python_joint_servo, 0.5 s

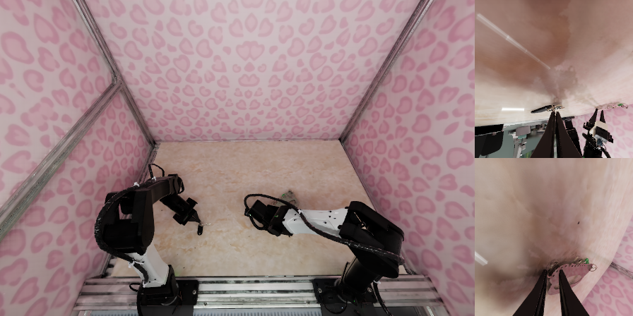R joints 53 103 52 -25 32 -26, 276 -90 17, 56 -15 -82, 79 -21 58, 17. L joints 3 104 58 -57 29 -44, 250 236 26, -18 -50 -85, 80 -58 17, 3. Camera -49 60 800, 64 0 -77, -1 -100 -1
right.servo_j([0.918, 1.790, 0.912, -0.430, 0.566, -0.462])
right.gripper.move(0.017)
left.servo_j([0.058, 1.817, 1.005, -1.001, 0.513, -0.775])
left.gripper.move(0.003)

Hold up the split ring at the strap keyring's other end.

right.servo_j([0.920, 1.801, 0.906, -0.429, 0.561, -0.458])
right.gripper.move(0.010)
left.gripper.move(0.000)
